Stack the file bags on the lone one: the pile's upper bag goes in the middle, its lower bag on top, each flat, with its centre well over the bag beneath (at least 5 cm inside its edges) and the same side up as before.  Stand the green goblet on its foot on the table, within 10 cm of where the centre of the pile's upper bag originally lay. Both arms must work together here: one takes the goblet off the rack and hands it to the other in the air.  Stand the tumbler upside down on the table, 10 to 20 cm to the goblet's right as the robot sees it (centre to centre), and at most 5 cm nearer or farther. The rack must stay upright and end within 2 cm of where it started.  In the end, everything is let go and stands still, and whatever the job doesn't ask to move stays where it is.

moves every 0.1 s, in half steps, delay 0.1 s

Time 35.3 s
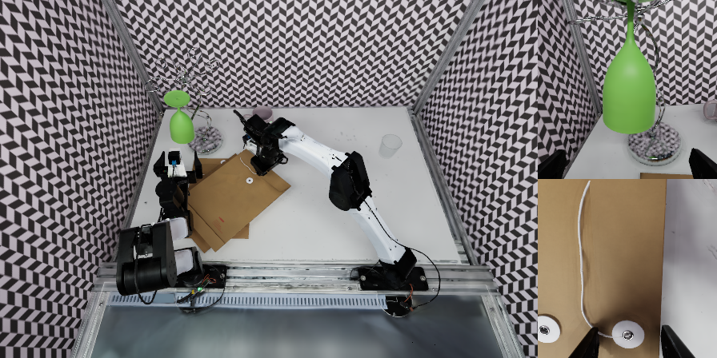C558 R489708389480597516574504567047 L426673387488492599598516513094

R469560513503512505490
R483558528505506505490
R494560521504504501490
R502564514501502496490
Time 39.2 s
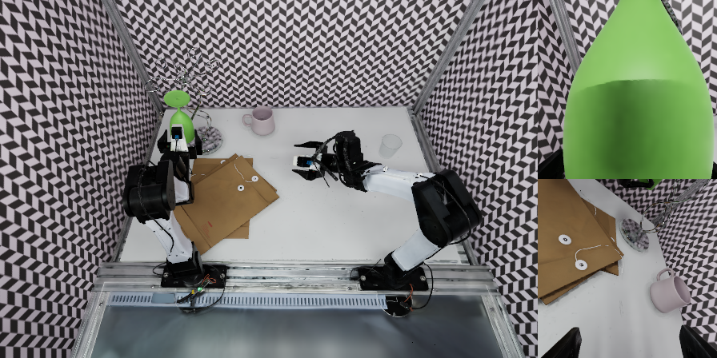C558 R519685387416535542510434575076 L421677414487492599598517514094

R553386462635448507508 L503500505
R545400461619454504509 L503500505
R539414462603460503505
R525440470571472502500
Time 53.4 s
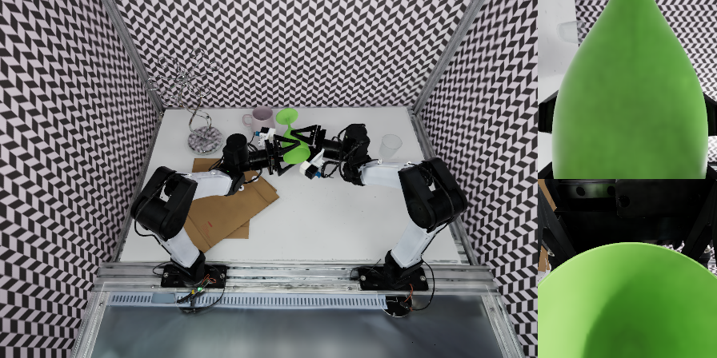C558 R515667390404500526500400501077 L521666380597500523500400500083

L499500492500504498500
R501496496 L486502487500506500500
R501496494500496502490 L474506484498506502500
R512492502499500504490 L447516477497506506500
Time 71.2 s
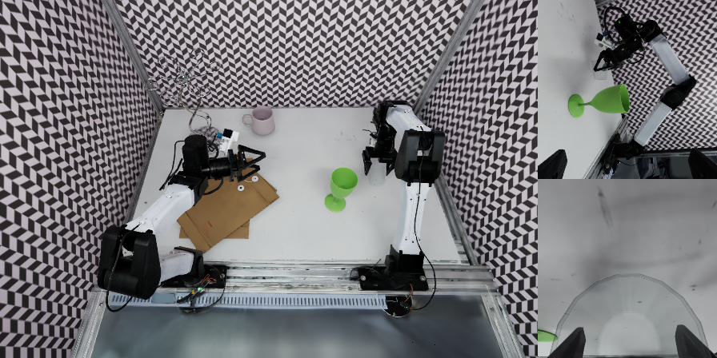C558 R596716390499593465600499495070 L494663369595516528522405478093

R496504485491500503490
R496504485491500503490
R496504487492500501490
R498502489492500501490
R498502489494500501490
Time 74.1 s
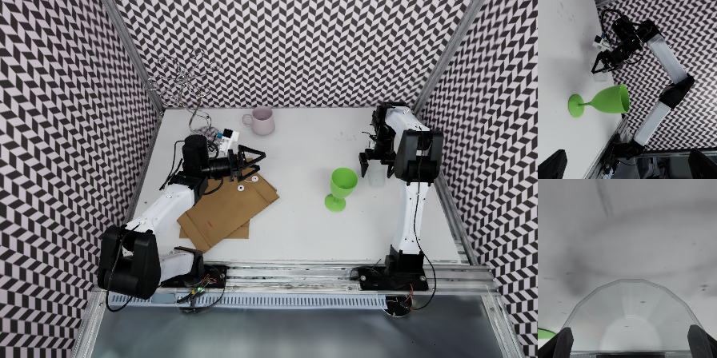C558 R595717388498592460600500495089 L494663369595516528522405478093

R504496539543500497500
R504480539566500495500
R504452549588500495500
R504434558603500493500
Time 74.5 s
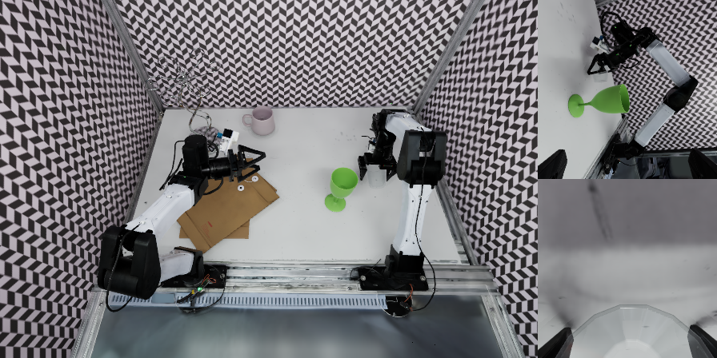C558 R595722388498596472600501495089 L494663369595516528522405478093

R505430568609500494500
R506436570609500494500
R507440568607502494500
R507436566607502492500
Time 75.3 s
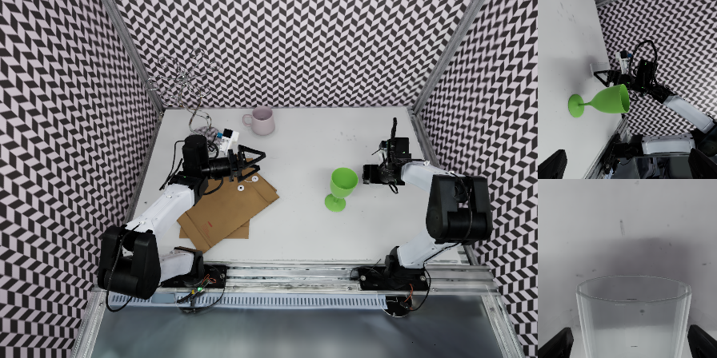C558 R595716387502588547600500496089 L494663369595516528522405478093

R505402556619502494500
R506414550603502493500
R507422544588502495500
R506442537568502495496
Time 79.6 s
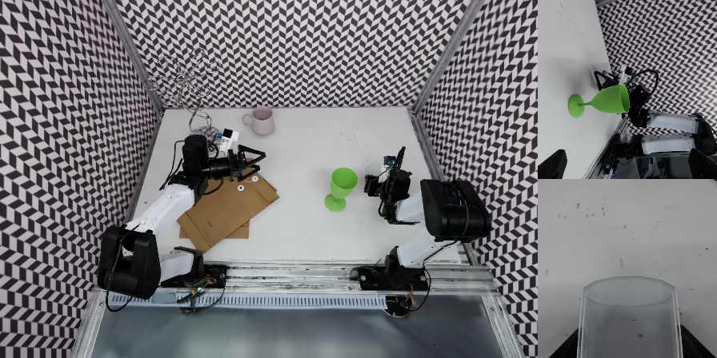C558 R596715388505553584600500494068 L494663369595516528522405478093

R495510420408498503490
R496512414402498504490
R494512406402496504490
R496508406402498504490
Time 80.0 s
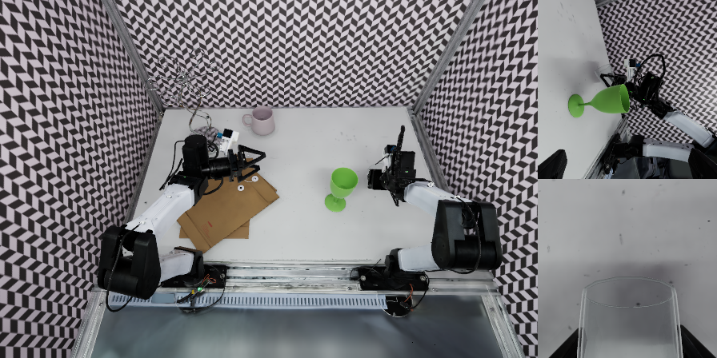C558 R595711384504576565600500494068 L494663369595516528522405478093

R494510406402496504490
R495510408402498504490
R495506410404498504490
R496502414406498504490
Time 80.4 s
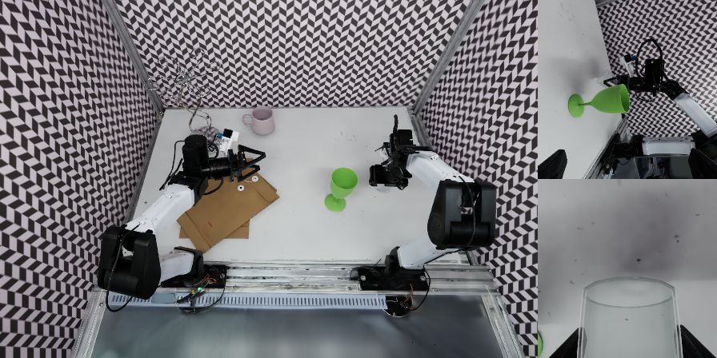C558 R595709376501597522600500494068 L494663369595516528522405478093

R496500416406498504490
R496498414406498504490
R496494414406496504490
R497496422408498505490
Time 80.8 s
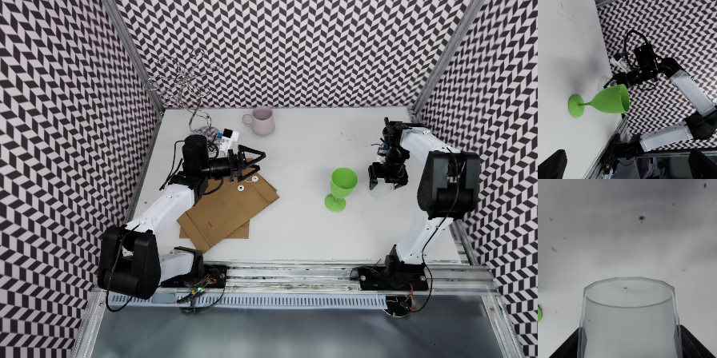C558 R594710370499598482600500494068 L494663369595516528522405478093

R497498433410498505490
R497512455440498504490
R498520473469498505490
R498512477483498503490
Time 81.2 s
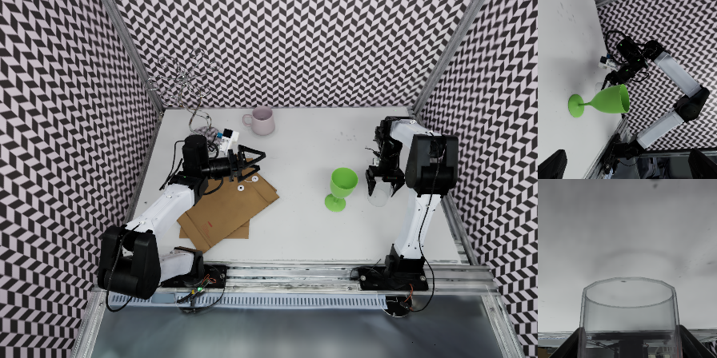C558 R594714367498588453600499494068 L494663369595516528522405478093

R498512477487498504490
R496510473483498503490
R497508467481498503490
R497504469481498503490
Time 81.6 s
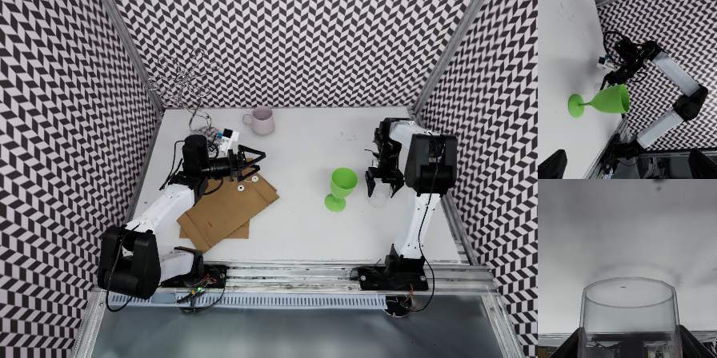C558 R594716367498588452600499494068 L494663369595516528522405478093

R497504471481498503490
R496504473481498503490
R496504473481498503490
R498502473483498503490
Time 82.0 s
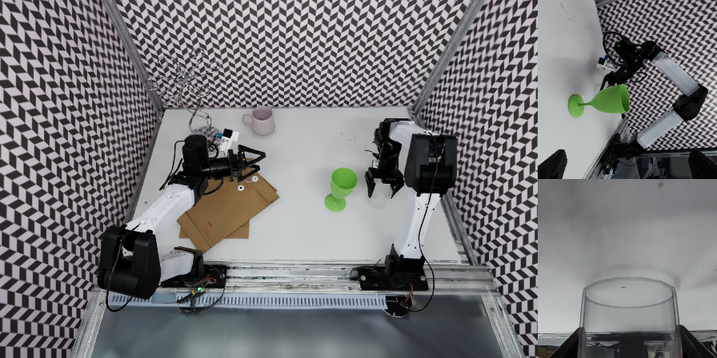C558 R594716366498588452600499494068 L494663369595516528522405478093

R498502475485498504490
R499500482489498502490
R498500488494498501490
R499500492
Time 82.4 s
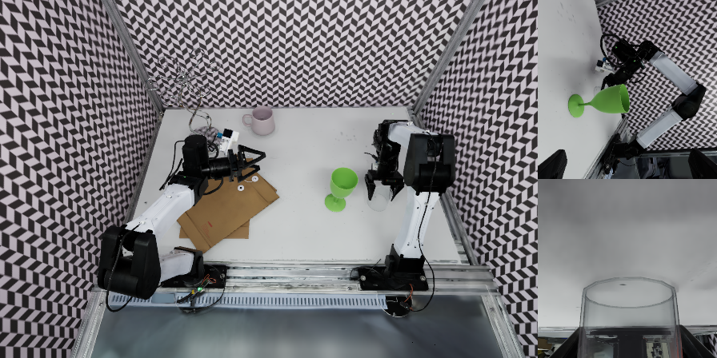C558 R594716364497585447600500495068 L494663369595516528522405478093

R499498496
hold
hold
R500498498498500500526
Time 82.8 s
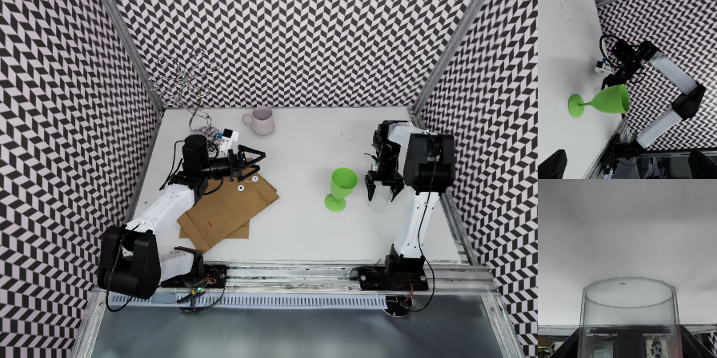C558 R594716363497584446600500495068 L494663369595516528522405478093

R500498498498500500526
R500500500500500500519
R501502506
R501490508510500500500
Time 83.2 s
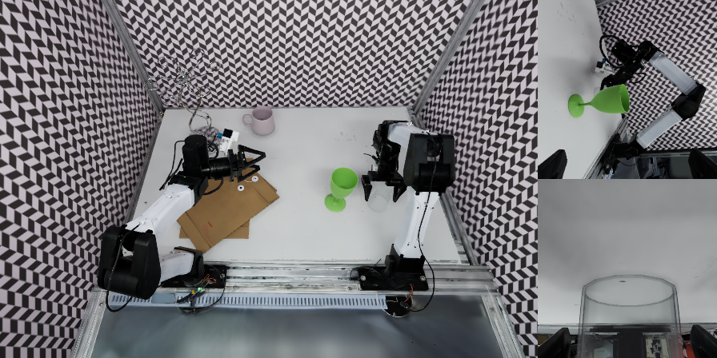C558 R594716363497584445600500495092 L494663369595516528522405478093

R500478510518500499500
R500450514533500499500
R502424525547500498500
R502404539561500498500
R501404541567500497500
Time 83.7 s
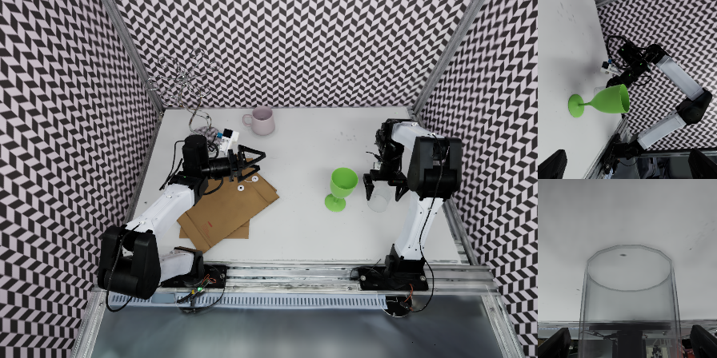C558 R594710362498588453600500495092 L494663369595516528522405478093

R500418536559500498500
R500428535553500497500
R501448531541500499500
R502462523531502499500
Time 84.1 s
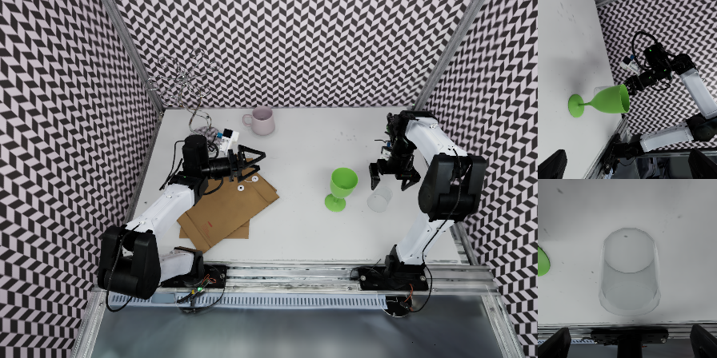C558 R594696364499597476600500496092 L494663369595516528522405478093

R503476521522502500500
R503484521518502499500
R502488523516502499500
R502488523516502499500
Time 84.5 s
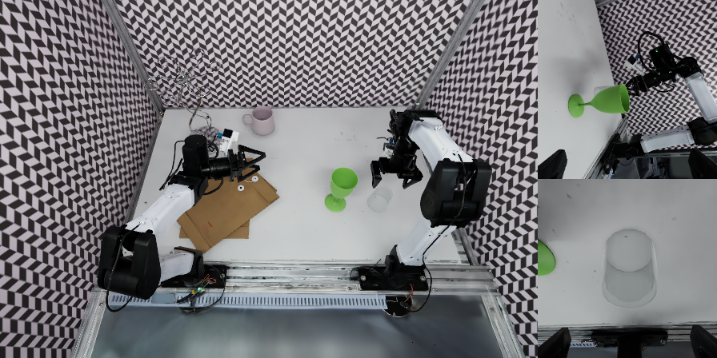C558 R594694364499598481600500496092 L494663369595516528522405478093

R503488521516502499500
R502488523516502499500
R501488520516502499500
R501490516512502500500
R500494510508500499500
R501500506
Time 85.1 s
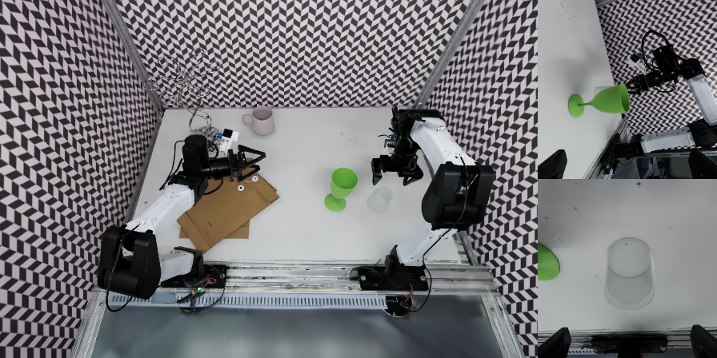C558 R594693366500599487600500496092 L494663369595516528522405478093

hold
hold
hold
hold
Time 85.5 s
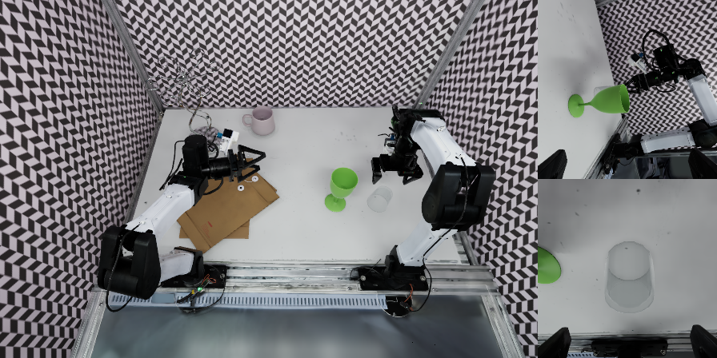C558 R594693367500599488600500496092 L494663369595516528522405478093

hold
hold
hold
hold
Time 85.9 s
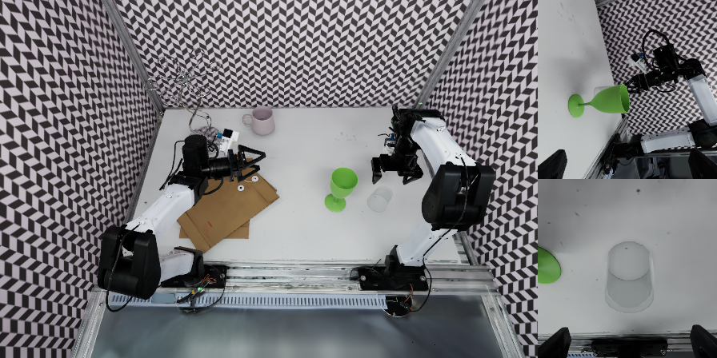C558 R594693367500599488600500496092 L494663369595516528522405478093

hold
hold
hold
hold
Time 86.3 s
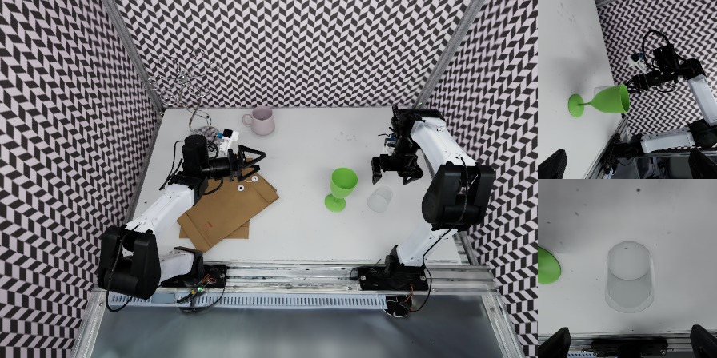C558 R594693367500599488600500496092 L494663369595516528522405478093

hold
hold
hold
hold
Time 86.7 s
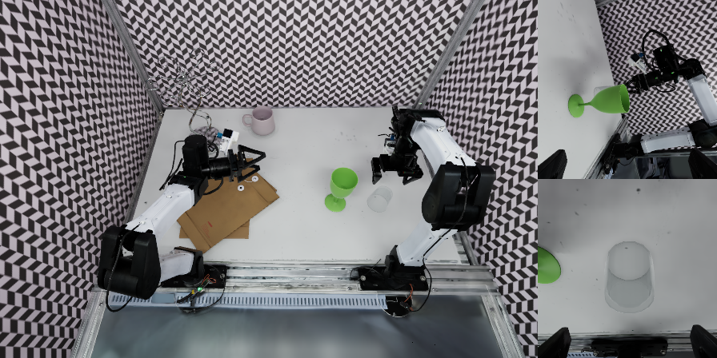C558 R594693367500599488600500496092 L494663369595516528522405478093

done
